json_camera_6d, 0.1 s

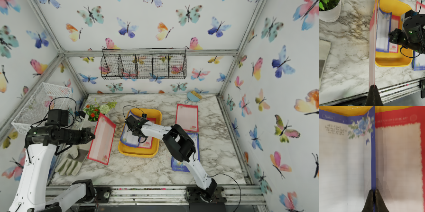R -121 177 978, -7 21 98, 98 20 2, 6. L -325 150 697, 34 21 92, 94 -17 -30, 1. Camera 901, -1 -63 -77
{"right": {"position": [-0.121, 0.177, 0.978], "rotation": [0.187, -0.958, 0.218, 0.980, 0.197, 0.025], "gripper": 0.006}, "left": {"position": [-0.325, 0.150, 0.697], "rotation": [-0.095, -0.962, 0.255, 0.937, -0.172, -0.303], "gripper": 0.001}}

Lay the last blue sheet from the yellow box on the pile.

{"right": {"position": [-0.112, 0.182, 0.961], "rotation": [0.166, -0.941, 0.295, 0.978, 0.195, 0.072], "gripper": 0.000}, "left": {"position": [-0.325, 0.149, 0.697], "rotation": [-0.093, -0.963, 0.254, 0.937, -0.171, -0.303], "gripper": 0.000}}
